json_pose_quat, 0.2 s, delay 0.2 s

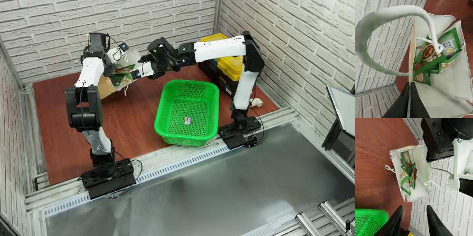R 270 42 280, 78 40 -48, 47 13 87, 44. L 366 170 268, 73 -26 -63, -68 -36 -64, 2. Camera -738 326 1025, 64 -28 -71, -40 -92 0
{"right": {"position": [0.270, 0.042, 0.280], "rotation": [0.242, 0.487, 0.710, 0.448], "gripper": 0.044}, "left": {"position": [0.366, 0.170, 0.268], "rotation": [0.132, -0.716, 0.550, -0.409], "gripper": 0.002}}

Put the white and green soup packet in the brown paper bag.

{"right": {"position": [0.221, -0.017, 0.303], "rotation": [0.240, 0.505, 0.727, 0.398], "gripper": 0.045}, "left": {"position": [0.366, 0.162, 0.299], "rotation": [0.106, -0.798, 0.456, -0.378], "gripper": 0.000}}
